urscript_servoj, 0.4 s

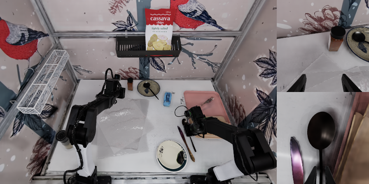R joints 11 87 40 -27 1 0, 279 -251 18, 27 5 -96, 18 -98 0, 16. L joints -12 113 75 3 0 0, 537 189 127, 80 -16 -58, -20 -98 0, 62. Camera -120 63 887, 64 0 -77, -1 -100 0
servoj([0.1974, 1.5222, 0.6993, -0.4661, 0.0161, 0.0081]) # right
rq_move(209) # right
servoj([-0.2118, 1.9763, 1.3160, 0.0438, -0.0032, 0.0064]) # left
rq_move(82) # left

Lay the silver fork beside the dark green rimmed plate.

servoj([0.1927, 1.4549, 0.7914, -0.6324, 0.0139, 0.0053]) # right
rq_move(210) # right
